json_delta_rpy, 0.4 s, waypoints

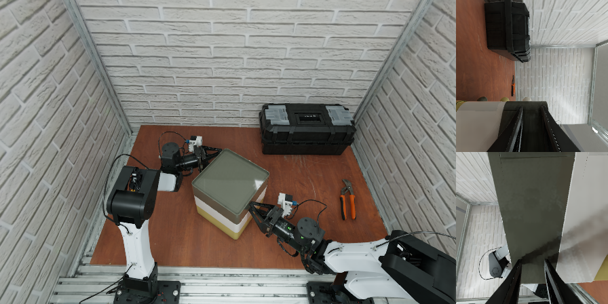R 217 -29 183, 63 77 -3, -3 -2 -100, 31. L 437 93 191, 34 -94 0, 0 0 100, 30. Camera -122 59 880, 64 0 -77, 1 -100 1

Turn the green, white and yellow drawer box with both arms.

{"right": {"position": {"x": 25.7, "y": 54.5, "z": 4.3}, "rotation": {"roll": -0.3, "pitch": -0.8, "yaw": -8.2}, "grip": 0.33}, "left": {"position": {"x": 27.3, "y": -6.9, "z": -7.1}, "rotation": {"roll": 0.2, "pitch": 1.6, "yaw": -13.2}}}
